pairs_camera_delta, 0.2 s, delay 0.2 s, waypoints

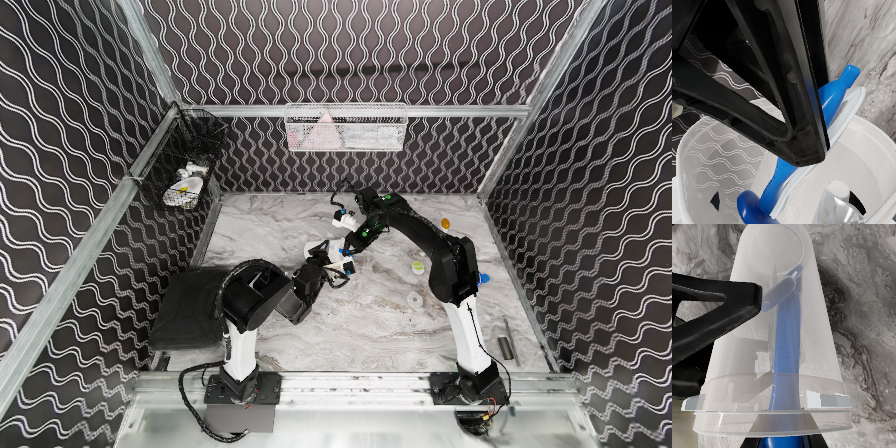R 37 91 916, -55 62 56, 52 -28 81, 20. L -18 94 938, 36 -62 70, 36 78 50, 76. Camera 886, 0 -63 -78

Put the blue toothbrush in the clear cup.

R: position x=+1 y=+0 z=+0 rotation rx=+0.3 ry=+0.5 rz=+0.2 grip=+11 | L: rotation rx=-0.1 ry=+0.6 rz=-0.2 grip=-7
